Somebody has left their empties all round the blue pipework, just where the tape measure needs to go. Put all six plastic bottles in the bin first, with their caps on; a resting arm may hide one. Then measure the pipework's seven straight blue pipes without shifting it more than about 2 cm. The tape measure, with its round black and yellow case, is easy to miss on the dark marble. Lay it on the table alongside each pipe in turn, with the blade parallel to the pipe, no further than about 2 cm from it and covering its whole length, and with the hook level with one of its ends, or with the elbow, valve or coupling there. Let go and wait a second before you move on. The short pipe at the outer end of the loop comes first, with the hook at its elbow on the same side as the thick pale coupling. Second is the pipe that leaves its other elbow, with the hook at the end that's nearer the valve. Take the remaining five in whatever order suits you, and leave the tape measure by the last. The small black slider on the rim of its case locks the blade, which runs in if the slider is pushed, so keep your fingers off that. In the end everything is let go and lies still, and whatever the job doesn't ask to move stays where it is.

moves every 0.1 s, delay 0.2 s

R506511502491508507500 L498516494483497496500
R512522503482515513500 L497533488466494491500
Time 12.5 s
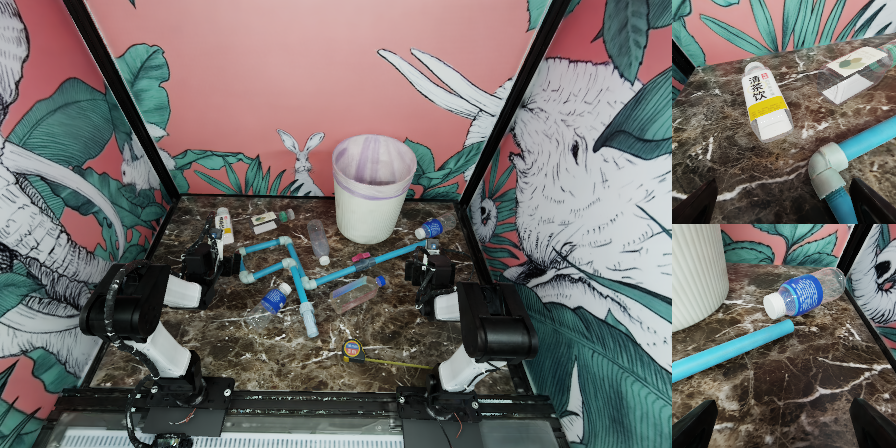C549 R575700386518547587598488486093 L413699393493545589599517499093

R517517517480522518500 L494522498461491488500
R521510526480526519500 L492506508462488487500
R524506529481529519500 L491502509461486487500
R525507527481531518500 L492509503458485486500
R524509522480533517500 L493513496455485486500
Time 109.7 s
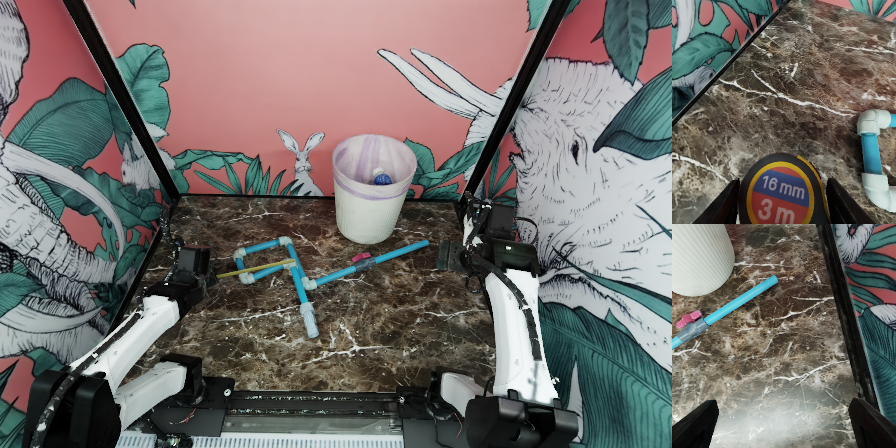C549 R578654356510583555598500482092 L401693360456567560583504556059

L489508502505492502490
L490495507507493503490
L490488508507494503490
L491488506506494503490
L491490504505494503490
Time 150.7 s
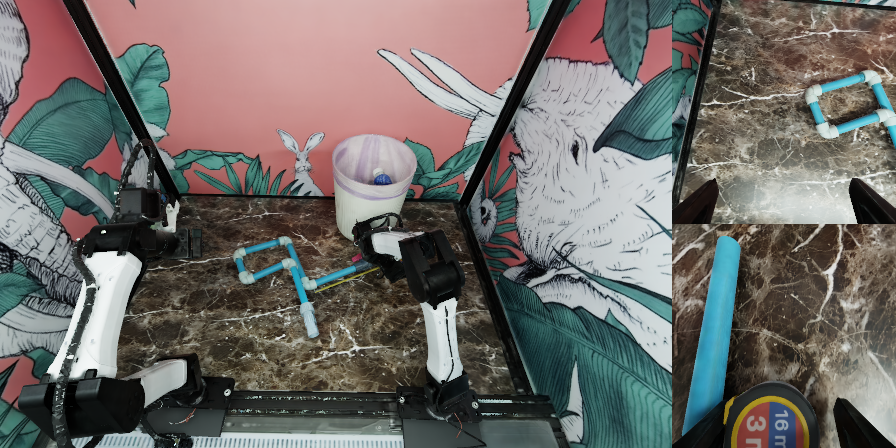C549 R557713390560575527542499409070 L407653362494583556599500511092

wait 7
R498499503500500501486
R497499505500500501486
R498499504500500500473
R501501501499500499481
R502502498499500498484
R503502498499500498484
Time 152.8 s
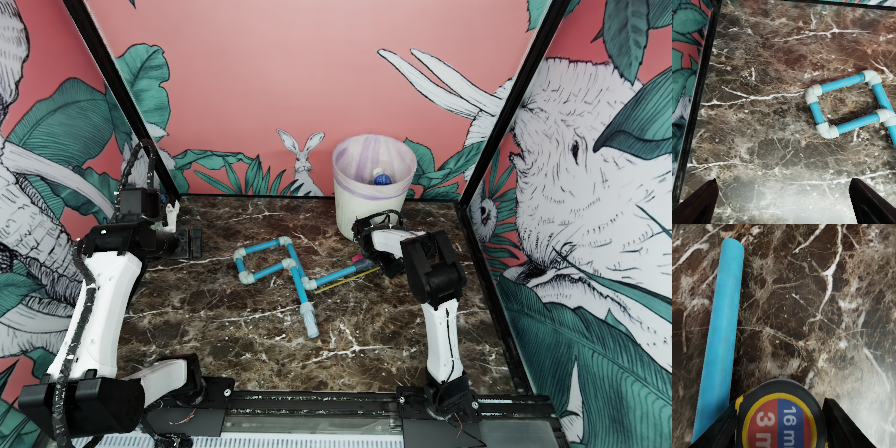C549 R555707391556577529542504409054 L407653362494583556599500511092

R560455515523508512490
R574474527512506505490
R577486530504502499490
R571490535494496493490
R567491542488492489490
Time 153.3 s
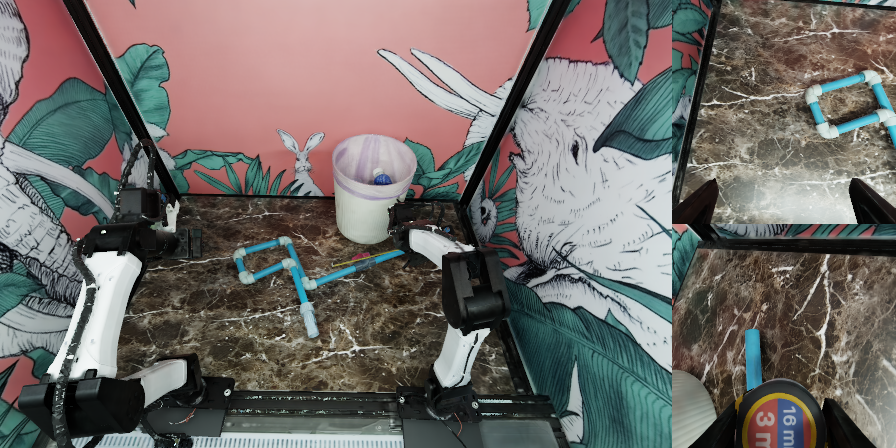C549 R581693394551577538528527408054 L407653362494583556599500511092

R557494553487489487490
R550499554486488486490
R534514540488490489490
R522526526490492492490
R513528508493495494490
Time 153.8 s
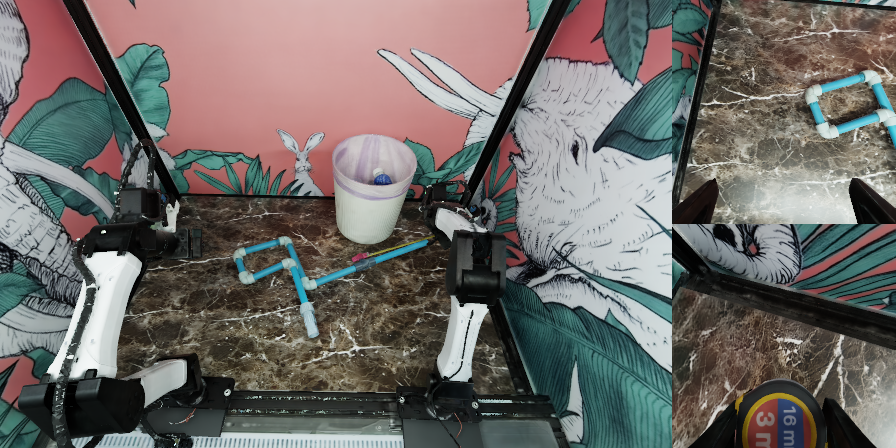C549 R600696412556577531538509408054 L407653362494583556599500511092

R510522503497498496490
R510505505502500496490
R510496505504501497490
R510494505504501497490
R509494504504501497490
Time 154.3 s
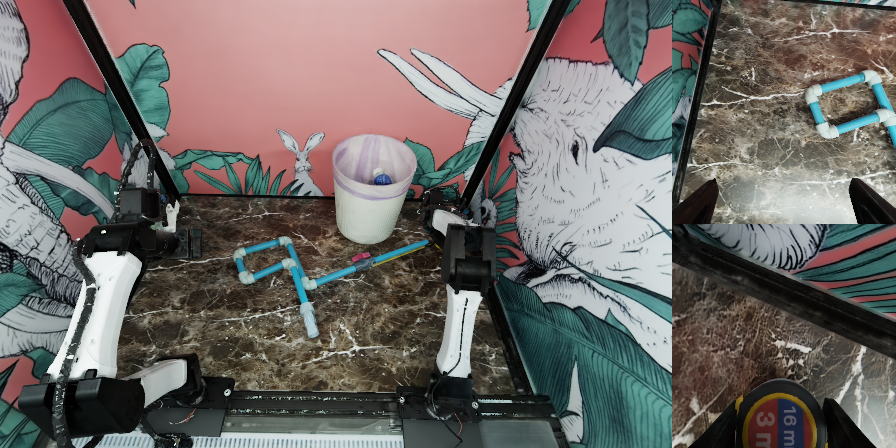C549 R601707412556579525543498410054 L407653362494583556599500511092

R509494504504501497490
R510494503504501497490
R509494502503501497490
R507494501502501498490
R504493502502501498490
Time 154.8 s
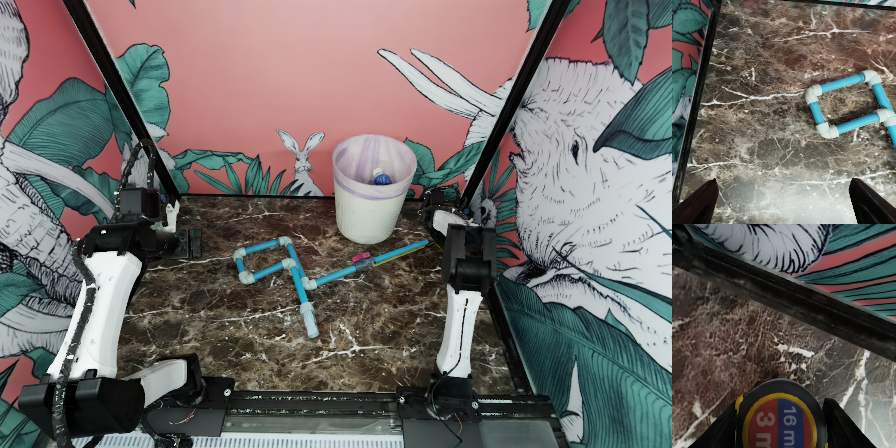C549 R603708413557578526543500410054 L407653362494583556599500511092

R501494501
R500494501
R500495500
R499496500
R499496500
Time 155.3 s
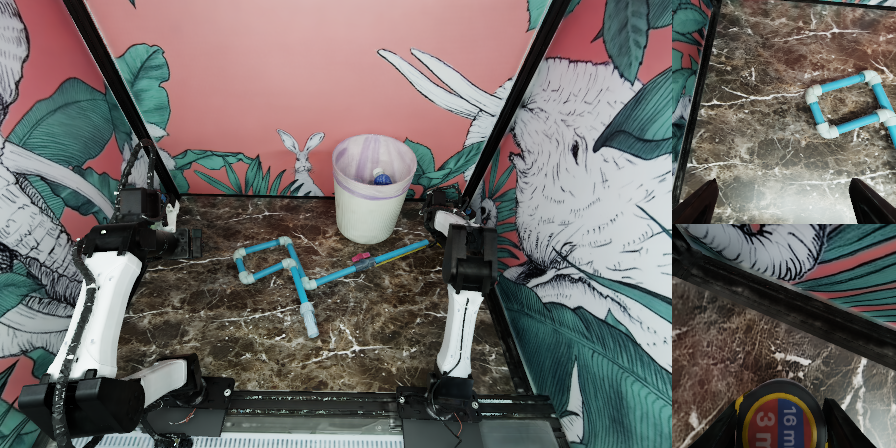C549 R604707413558577527542500409054 L407653362494583556599500511092

R499496500
R499496500
R499496501
R499497500
R500497500
R500497500
R500497500
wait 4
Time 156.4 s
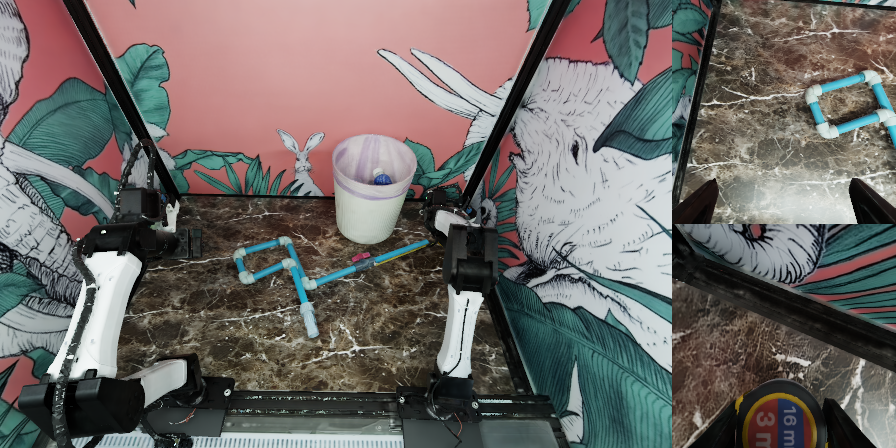C549 R604706413558576527542500409054 L407653362494583556599500511092

R501508501500501500490
R503515503500503501490
R502520502
R501524502498502501490
R501524502
R501524501
R501521502
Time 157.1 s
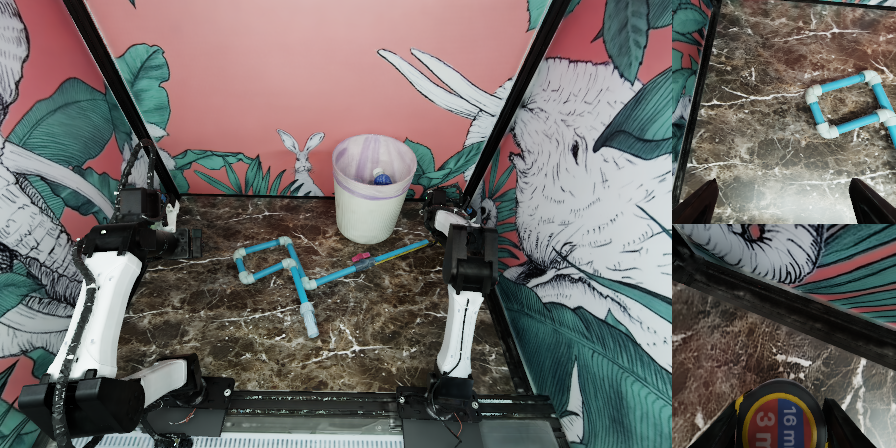C549 R604707413558577527541501409054 L407653362494583556599500511092

R501519502
R501518502
R501518502
R501516502
R501508503
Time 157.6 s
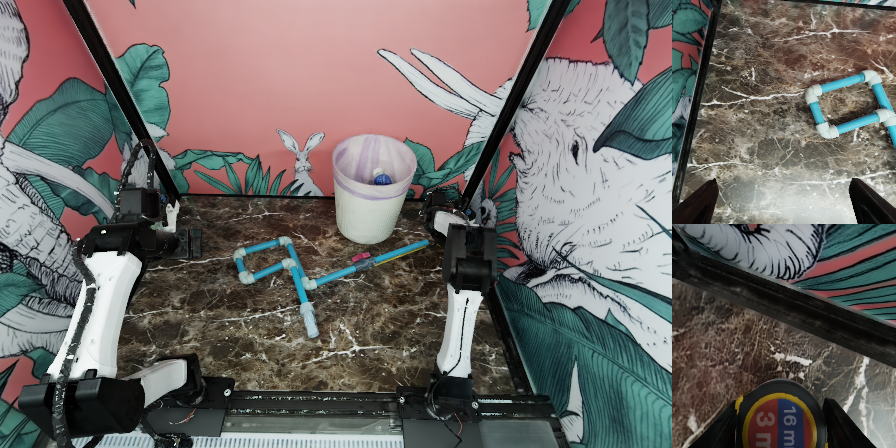C549 R604710413558577525540500409054 L407653362494583556599500511092

R501499504
R501499502
hold
hold
hold
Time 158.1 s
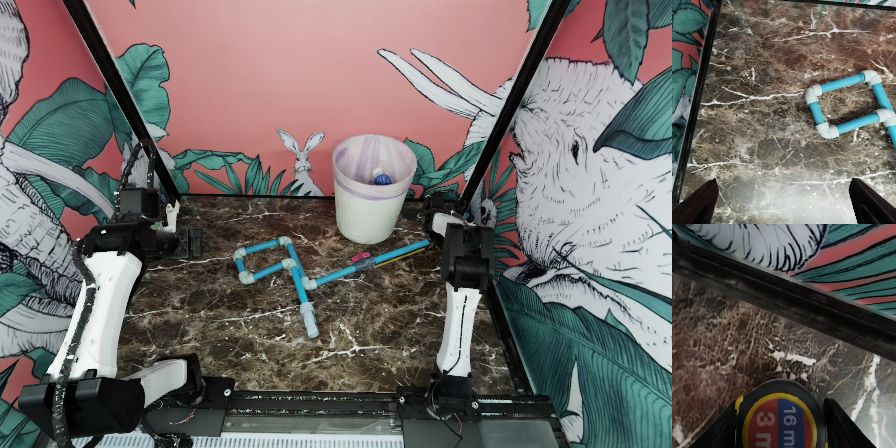C549 R604712413558577525540499408054 L407653362494583556599500511092

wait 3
R499500500500500500537
R499500500500500500537
R499501500500500500525
R499502498
R499503497
R499503497
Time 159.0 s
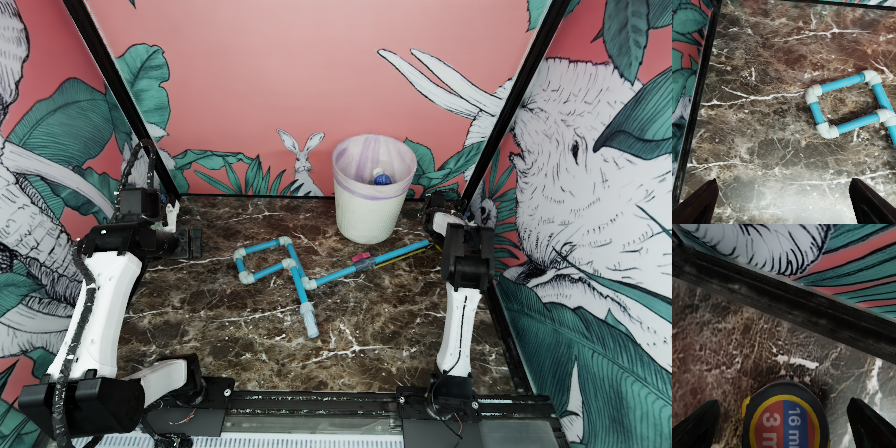C549 R604711414559577526540500408090 L407653362494583556599500511092

R499503497
R499503497
R499503497
R499503497
R499503497
R499503497
R500502497
R500503497
R500502498
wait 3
R500496498
R500492497498500500500
R500489495497500500500
R500485494497500500500
R500471497
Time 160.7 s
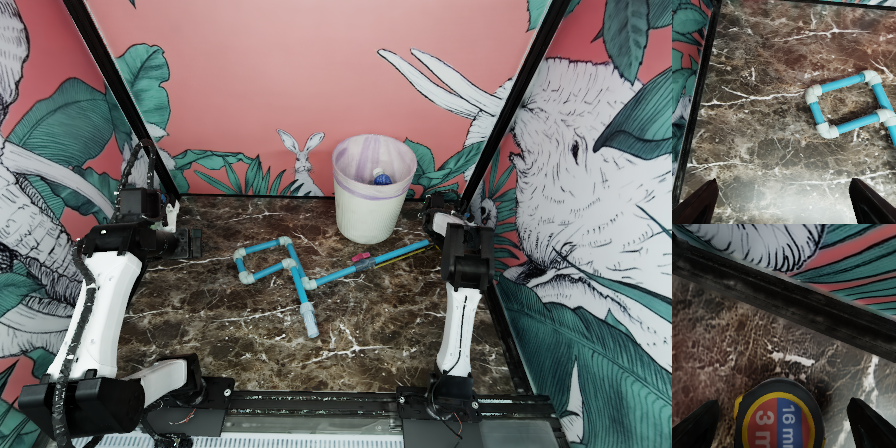C549 R604712412558578523540497408090 L407653362494583556599500511092

R501457501501501499500
R498434495505501499500
R494415487508501498500
R489412461508501499500
R484422439506501499500
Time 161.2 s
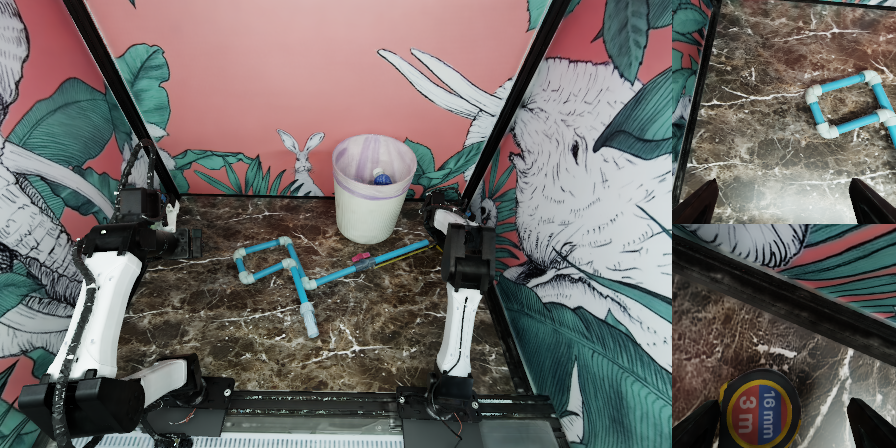C549 R604704409558579519539494408090 L407653362494583556599500511092

R480443426
R479457427
R484468444502500500500
R487475456
R493482476
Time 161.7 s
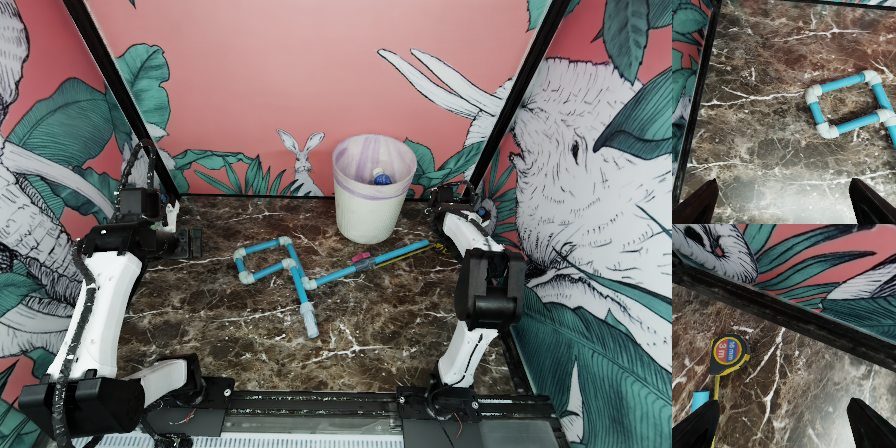C549 R596680382559578523539498408090 L407653362494583556599500511092

R497490488
R499494495
R500495496
R500494497
R500494498
